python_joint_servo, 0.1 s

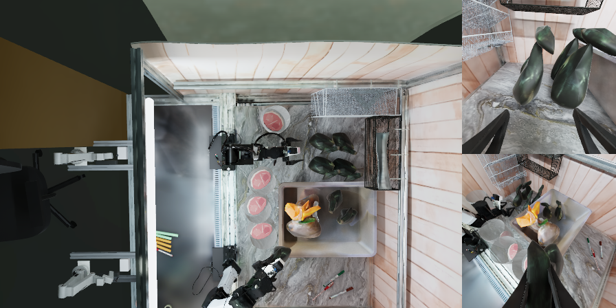R joints 39 72 116 -85 0 -3, 200 -148 424, 58 48 -66, 65 -76 2, 22. L joints 0 91 13 66 -3 -3, 372 310 105, 98 4 -20, 5 -100 4, 95. Camera 44 358 2020, -1 -3 -100, 100 -2 -1
right.servo_j([0.675, 1.253, 2.030, -1.486, 0.003, -0.054])
right.gripper.move(0.022)
left.servo_j([-0.005, 1.583, 0.230, 1.153, -0.050, -0.059])
left.gripper.move(0.095)

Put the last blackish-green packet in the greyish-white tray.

right.servo_j([0.519, 1.322, 2.097, -1.478, -0.174, -0.174])
right.gripper.move(0.000)
